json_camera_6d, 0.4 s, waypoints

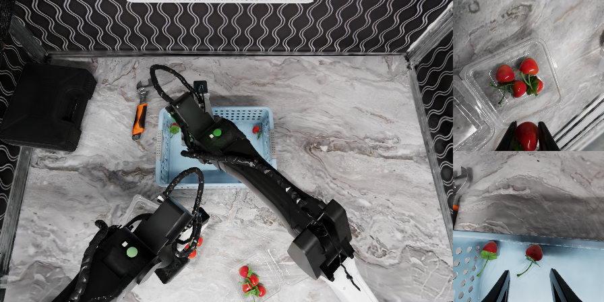R -71 -68 763, -17 -25 95, 99 -6 16, 44. L -116 229 654, 15 34 93, 68 65 -35, 22. Camera 772, 2 -32 -95
{"right": {"position": [-0.071, -0.068, 0.763], "rotation": [-0.019, -0.966, -0.259, 0.986, -0.061, 0.155], "gripper": 0.044}, "left": {"position": [-0.116, 0.229, 0.654], "rotation": [0.720, -0.682, 0.127, 0.677, 0.649, -0.347], "gripper": 0.022}}

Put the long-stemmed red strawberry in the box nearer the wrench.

{"right": {"position": [-0.073, -0.071, 0.796], "rotation": [-0.012, -0.965, -0.262, 0.985, -0.056, 0.161], "gripper": 0.044}, "left": {"position": [-0.116, 0.237, 0.688], "rotation": [0.726, -0.679, 0.106, 0.666, 0.658, -0.351], "gripper": 0.017}}
